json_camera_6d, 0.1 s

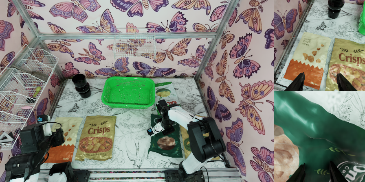R 170 255 884, 2 65 76, -37 -70 61, 43. L -399 207 688, -19 -10 98, 96 -21 17, 55. Camera 895, 0 -63 -78
{"right": {"position": [0.170, 0.255, 0.884], "rotation": [-0.929, 0.292, -0.228, -0.370, -0.699, 0.612], "gripper": 0.043}, "left": {"position": [-0.399, 0.207, 0.688], "rotation": [-0.187, -0.973, -0.136, 0.964, -0.209, 0.165], "gripper": 0.055}}

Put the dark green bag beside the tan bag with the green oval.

{"right": {"position": [0.173, 0.267, 0.905], "rotation": [-0.861, 0.399, -0.315, -0.508, -0.658, 0.556], "gripper": 0.042}, "left": {"position": [-0.399, 0.207, 0.688], "rotation": [-0.187, -0.973, -0.136, 0.964, -0.209, 0.165], "gripper": 0.054}}
